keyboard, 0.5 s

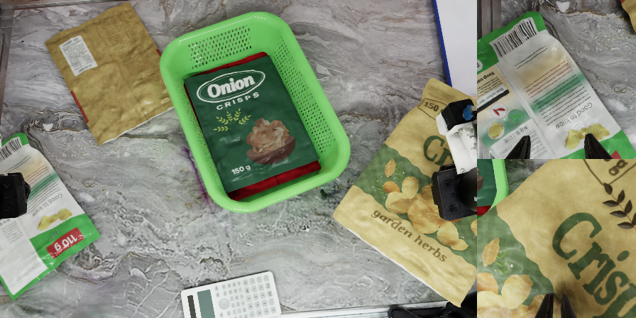R 294 637 195, -10 91 41, 97 0 24, 5. L -399 729 206, -5 91 41, 100 1 9, 44. Camera 835, -1 94 34, 100 1 0

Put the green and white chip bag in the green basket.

R> x5 L> a28 f57 w2 q2
